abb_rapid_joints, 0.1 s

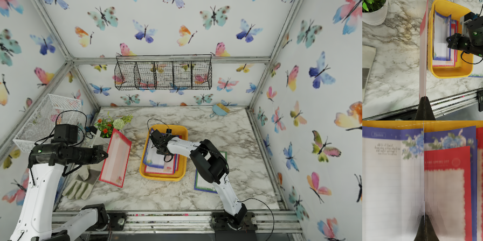R joints 48 127 91 -34 16 51, 366 26 29, 43 7 -90, -9 -99 -12, 1. L joints 6 61 74 -79 23 0, 209 263 270, 42 -33 -85, -6 -94 34, 1. Camera -120 -65 901, 63 0 -77, -1 -100 -1
T_ROB_R: MoveAbsJ [47.6,126.8,91.1,-33.7,15.9,50.7], vmax, fine, tool0;
T_ROB_R: g_MoveTo 0.9;
T_ROB_L: MoveAbsJ [6.2,61.1,74.5,-79.5,22.5,0.2], vmax, fine, tool0;
T_ROB_L: g_MoveTo 0.5;

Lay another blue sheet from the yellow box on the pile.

T_ROB_R: MoveAbsJ [45.3,118.0,84.8,-32.2,8.1,49.3], vmax, fine, tool0;
T_ROB_R: g_MoveTo 0.0;
T_ROB_L: g_MoveTo 0.0;
